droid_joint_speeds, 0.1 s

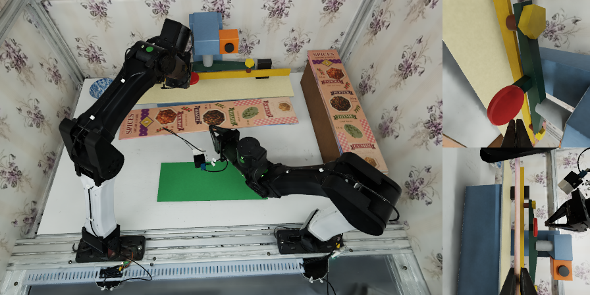R joints 48 85 29 50 14 -84, 305 -17 203, 83 56 -9, 11 0 99, 4. L joints -30 120 127 -58 -10 -103, 478 62 271, 63 -16 -76, 74 -17 65, 0. Camera -145 -25 840, 52 -2 -86, -4 -100 0

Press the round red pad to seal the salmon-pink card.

[-0.33, 0.54, 0.27, 0.07, -0.36, -0.04, 1.00, -0.01, -0.01, -0.02, 0.01, 0.00, 0.00, 1.00]
